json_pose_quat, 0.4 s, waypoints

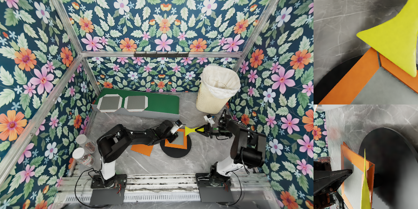R 269 -242 120, 28 84 -46, -2 -48 -88, 7. L 271 -108 89, 41 -68 -61, -86 -51 0, 0. Camera -146 42 898, 64 -2 -77, -2 -100 1
{"right": {"position": [0.269, -0.242, 0.120], "rotation": [0.504, -0.852, 0.081, -0.117], "gripper": 0.007}, "left": {"position": [0.271, -0.108, 0.089], "rotation": [0.218, 0.779, -0.444, 0.384], "gripper": 0.000}}

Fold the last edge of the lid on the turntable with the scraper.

{"right": {"position": [0.262, -0.241, 0.110], "rotation": [0.505, -0.852, 0.089, -0.105], "gripper": 0.000}, "left": {"position": [0.267, -0.106, 0.078], "rotation": [0.212, 0.787, -0.443, 0.374]}}
